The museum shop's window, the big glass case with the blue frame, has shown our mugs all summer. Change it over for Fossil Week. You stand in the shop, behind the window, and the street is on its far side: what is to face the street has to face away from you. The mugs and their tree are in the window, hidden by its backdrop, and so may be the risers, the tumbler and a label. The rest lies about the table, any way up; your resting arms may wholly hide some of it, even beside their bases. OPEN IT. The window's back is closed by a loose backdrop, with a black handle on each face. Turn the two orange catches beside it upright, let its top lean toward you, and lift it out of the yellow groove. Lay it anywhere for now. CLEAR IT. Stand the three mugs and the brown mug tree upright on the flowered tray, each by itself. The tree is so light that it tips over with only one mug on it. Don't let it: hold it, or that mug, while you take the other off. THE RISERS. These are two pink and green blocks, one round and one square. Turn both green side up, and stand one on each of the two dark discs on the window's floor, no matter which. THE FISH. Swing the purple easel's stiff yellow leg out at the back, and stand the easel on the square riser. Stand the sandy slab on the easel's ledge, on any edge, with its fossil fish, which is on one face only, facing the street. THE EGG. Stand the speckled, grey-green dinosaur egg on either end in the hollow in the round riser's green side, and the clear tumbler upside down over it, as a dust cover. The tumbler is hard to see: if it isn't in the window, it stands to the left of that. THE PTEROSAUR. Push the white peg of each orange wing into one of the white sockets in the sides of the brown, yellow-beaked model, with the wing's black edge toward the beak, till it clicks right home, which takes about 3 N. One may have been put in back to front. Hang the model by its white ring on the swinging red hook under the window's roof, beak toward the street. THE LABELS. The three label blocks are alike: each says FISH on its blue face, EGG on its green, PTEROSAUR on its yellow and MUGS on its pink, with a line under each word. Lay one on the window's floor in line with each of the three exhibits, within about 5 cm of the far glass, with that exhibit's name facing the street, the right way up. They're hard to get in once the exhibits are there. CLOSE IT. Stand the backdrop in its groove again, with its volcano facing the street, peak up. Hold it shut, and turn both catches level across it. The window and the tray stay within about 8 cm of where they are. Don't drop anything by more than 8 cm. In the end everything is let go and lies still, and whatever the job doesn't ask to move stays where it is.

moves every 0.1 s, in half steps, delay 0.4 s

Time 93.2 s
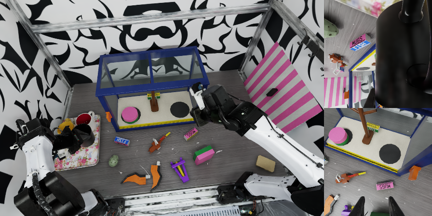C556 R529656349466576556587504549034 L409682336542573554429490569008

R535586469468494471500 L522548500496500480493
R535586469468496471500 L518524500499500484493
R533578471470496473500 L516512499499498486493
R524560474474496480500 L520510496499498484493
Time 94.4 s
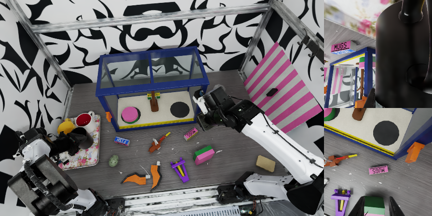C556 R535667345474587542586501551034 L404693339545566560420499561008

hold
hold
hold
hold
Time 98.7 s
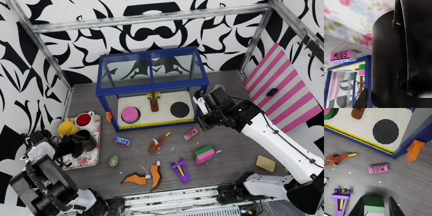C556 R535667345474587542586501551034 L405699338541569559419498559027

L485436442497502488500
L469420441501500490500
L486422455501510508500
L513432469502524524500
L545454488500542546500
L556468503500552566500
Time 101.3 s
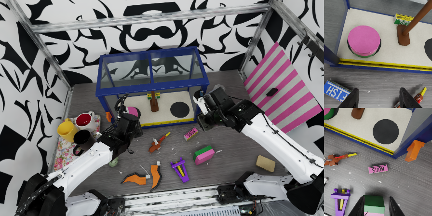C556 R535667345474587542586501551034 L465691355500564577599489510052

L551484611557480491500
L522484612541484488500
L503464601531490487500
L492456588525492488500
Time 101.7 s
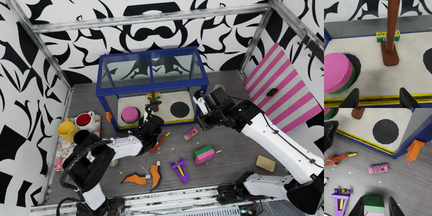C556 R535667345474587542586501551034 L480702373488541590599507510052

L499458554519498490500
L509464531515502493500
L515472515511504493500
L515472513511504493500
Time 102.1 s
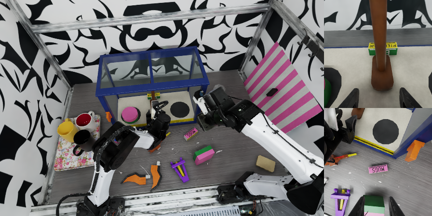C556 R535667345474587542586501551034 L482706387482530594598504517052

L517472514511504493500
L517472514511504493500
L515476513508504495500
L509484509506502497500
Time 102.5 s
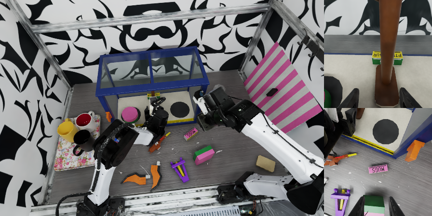C556 R535667345474587542586501551034 L481705389481529594598504518052

L504494504
hold
hold
hold
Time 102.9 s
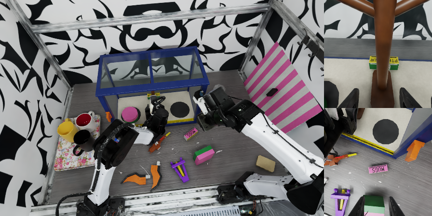C556 R535667345474587542586501551034 L483702391484526595599500517052

hold
hold
L499502506
L499504514
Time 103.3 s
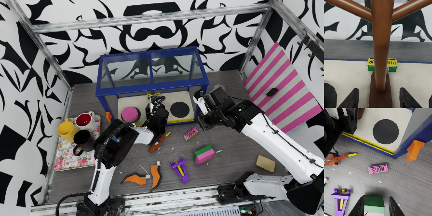C556 R535667345474587542586501551034 L483702391484525595599500517052

L498508528
L495512538
L490514541500500502500
L491516539
L493512530
L498506522
L499502512
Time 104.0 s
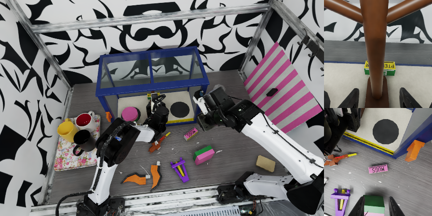C556 R535667345474587542586501551034 L483703397484524596599499517052

L497500506
L496502504
L496502504
L496502502
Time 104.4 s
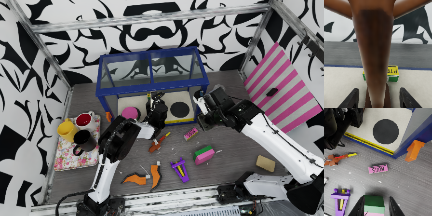C556 R535667345474587542586501551034 L483704401484524596599500516052

L496502502
L494504501
L496504502
L498504500
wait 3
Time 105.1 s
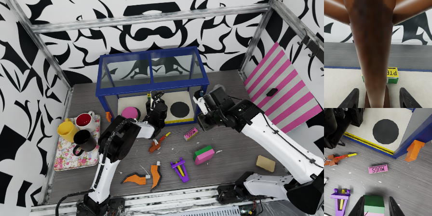C556 R535667345474587542586501551034 L483704401484524596599500516052

L502502500500500500460
L502500500500500500460
L500500500502500500467
L500500498502500500483
L500500498500500500483
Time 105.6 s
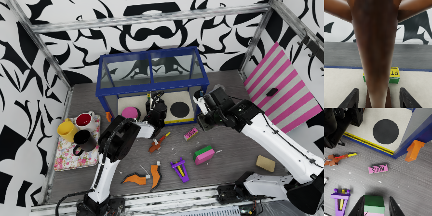C556 R535667345474587542586501551034 L482705401484525596599500516034

L500500498500500500483
L503476488
L506452476
L525448466497522508490
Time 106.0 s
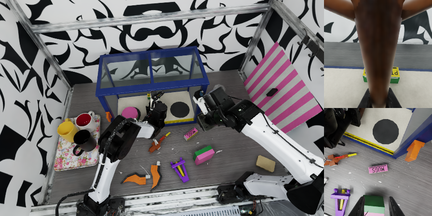C556 R535667345474587542586501551034 L482705401484525596599500516018

L542444455495542514490
L566438431496572522490
L584430415500592524490
L584420387510606527490
L583410373518614526490
L557394350534618523490
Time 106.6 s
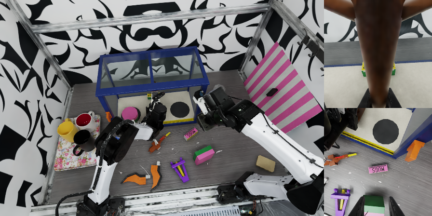C556 R535667345474587542586501551034 L485704395497530595600509501018

L534380338546622520490
L481362348561606513490
L444350365574590508490
L410352384580568505490
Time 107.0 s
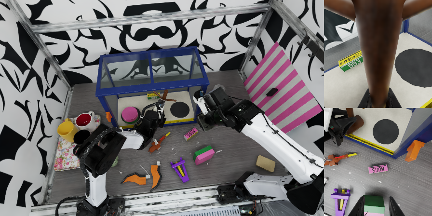C556 R535667345474587542586501551034 L494699376539536584584522451018

L395360392584552507490
L384378400583534511490
L380392399581524517490
L378412403574510525490
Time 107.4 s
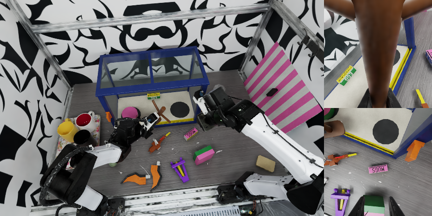C556 R535667345474587542586501551034 L482683357570522569557542429018

L377424409568498528490
L375442415554484531490
L368454424542472530490
L357468437520458520490
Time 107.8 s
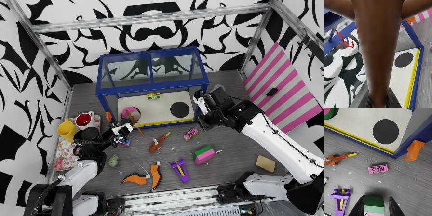C556 R535667345474587542586501551034 L457666347571500570550570449018

L348480449505450508490
L341508462484446479490
L332530471472444453490
L339562484466450427490
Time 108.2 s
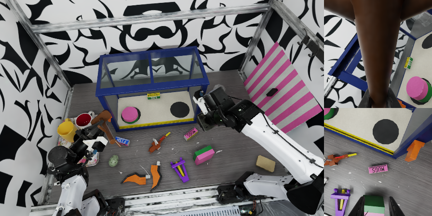C556 R535667345474587542586501551034 L429656337554491584546587480018

L344586492462452408490
L366608494464456401490
L380618492464456401490
L403620488468460409490
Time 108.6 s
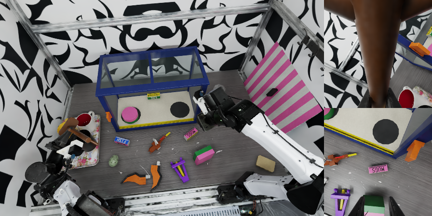C556 R535667345474587542586501551034 L400660331521495598562578491018

L417624485470462411490
L441610483476470428490
L459598482481474440490
L481568490491486467490
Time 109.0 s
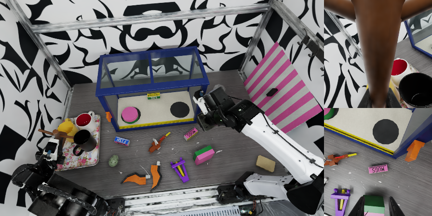C556 R535667345474587542586501551034 L379681330499511599594534497018

L492544499497494486490
L496514502
L498494502504500504490
L502484502503500506490
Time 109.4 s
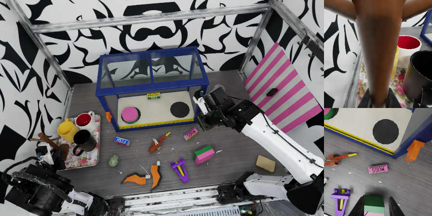C556 R535667345474587542586501551034 L372701328492526596600499509018

L504486500
L504486500
L504486500
L504488500
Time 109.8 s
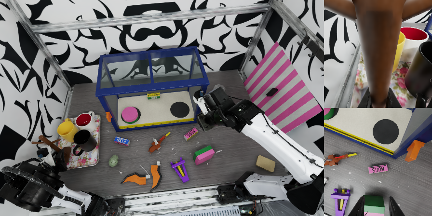C556 R535667345474587542586501551034 L372704328491527596600498510018

L504490500
L504494500
L504498500
hold
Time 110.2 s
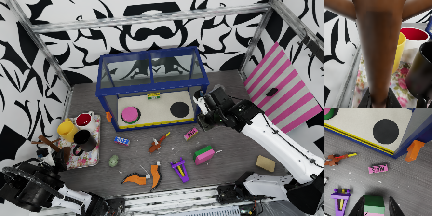C556 R535667345474587542586501551034 L371703328490527596599499510018

hold
hold
L502504500
L500508500
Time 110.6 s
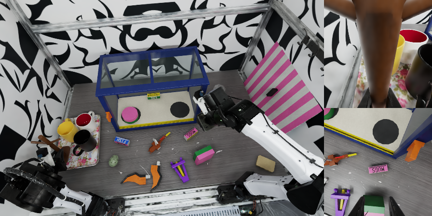C556 R535667345474587542586501551034 L372703328490526596599500510018

L500518500
L500528500
L502536500
L504534500
L502524500
L500518500
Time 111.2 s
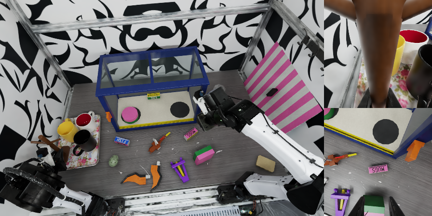C556 R535667345474587542586501551034 L371704328490525596599501510018

L500512500
L500510500
L502510500
L502512500
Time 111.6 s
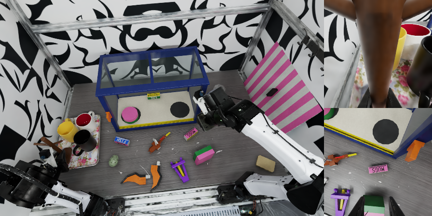C556 R535667345474587542586501551034 L372707328490526596599500510018

L502512500
L502512500
L502506500
hold
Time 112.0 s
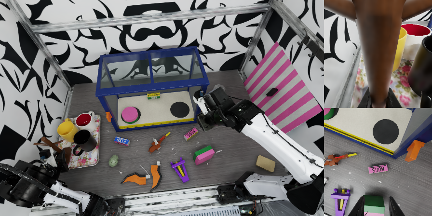C556 R535667345474587542586501551034 L371707328490525596599501510018

hold
hold
hold
hold
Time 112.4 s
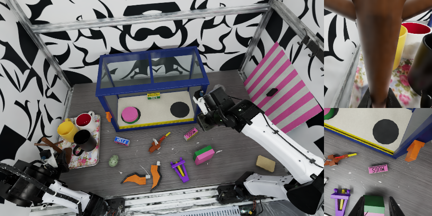C556 R535667345474587542586501551034 L371708328490525596599500510018

hold
R471504506502492500500 L500502500500500498526
R445508509504484500500 L500502500500500498526
R394518517508472503513 L508502479500502496522
R361522524514466503513 L516496459500504496500
R337524528518466506524 L516490449
R328524533521468508518 L518480449
R332532536521476510525 L522482458502508502500
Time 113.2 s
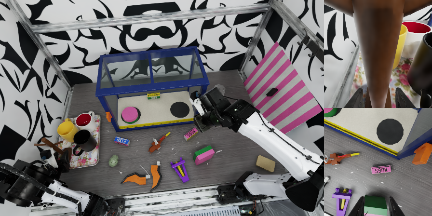C556 R529670344472588539582500557040 L372709327491526596600498510042

R334542538521480512517 L522484460502506500500
R346568535515484507524 L517486465502506500500
R357590532512486503516 L515482469502506502500
R372596535510490505508 L507480470503506506500
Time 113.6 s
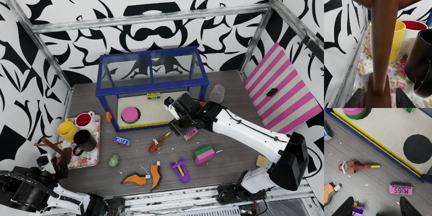C556 R503678346465587536569498572071 L372708319490526596599497511042

R384592540509492509500 L503478470503504510500
R398546567514498521500 L503468470505504514500
R404502592517502532500 L507458470504502518500
R408456614523504540500 L551466490499508508500
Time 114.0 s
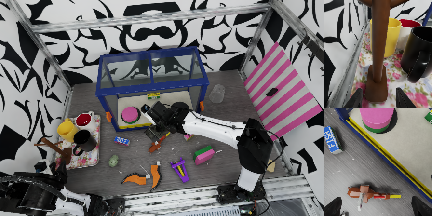C556 R480695349463586534562495578095 L373707313490527596599495511042

R414436631522504544500 L595480510493514493500
R430470612517504534500 L642510524484522477500
R440512585510502519500 L670538529475524464500
R452544548503498508500 L657546524465524463500
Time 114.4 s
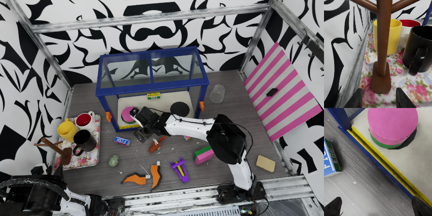C556 R466702358456581539562496578095 L372703308487527596599502512042

R459554529 L629540515461522468500
R475532516 L573500518455518484500
R481508512 L536470523452516494500
R487492509504498504500 L522446522444510503500
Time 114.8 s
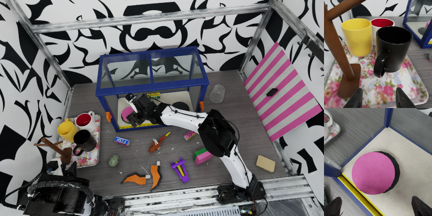C556 R457700375448572546566499575095 L396705314505535594600493497042

R487492509504498504500 L521436518437502509500
R491496507 L549450496431492510500
R494502505 L564464477427484512500
R496506504 L561468471441480513500
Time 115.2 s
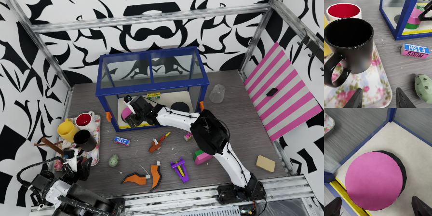C556 R455704376448573545565499576095 L406700320520552583598491483042

R496506504 L546464474456476516500
R496502504 L526466482477478516500
R498498502 L515466489489484515500
R498496502 L499474492497486512500
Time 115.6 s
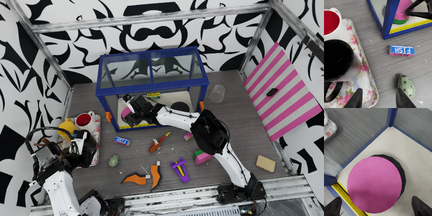C556 R454704377447572546565499576095 L419689323521574563597494475042

L488480495499488508500
L484484497501488506500
L488484499503492506500
L490482501505494506500
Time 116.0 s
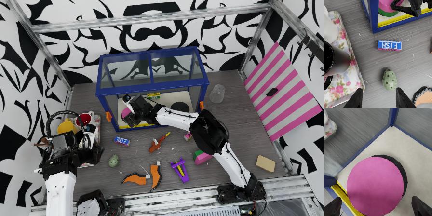C556 R453704377447571546564499576095 L425685321515582556598497479042

L490482501505496506500
L494482501505498506500
L496488502
L498496500
